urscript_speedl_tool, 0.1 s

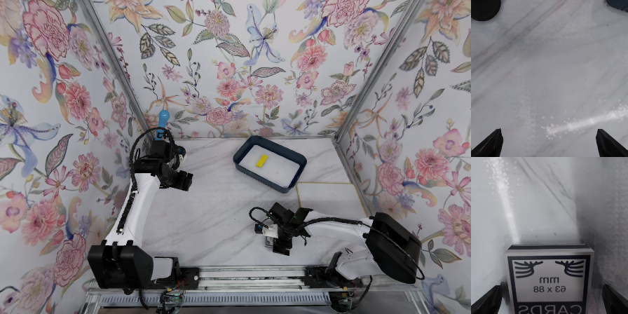R 167 869 265, -19 98 4, 16 -1 99, 93. L -229 667 431, 9 91 42, 97 3 -26, 88. Camera 886, -1 77 64, 100 1 0

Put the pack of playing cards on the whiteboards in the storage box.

speedl(in_tool([0.000, 0.000, 0.000, 0.00, 0.00, 0.00]), a=5) # right
rq_move(0) # right
speedl(in_tool([-0.141, 0.000, 0.014, -0.04, -0.08, -0.05]), a=5) # left
rq_move(5) # left
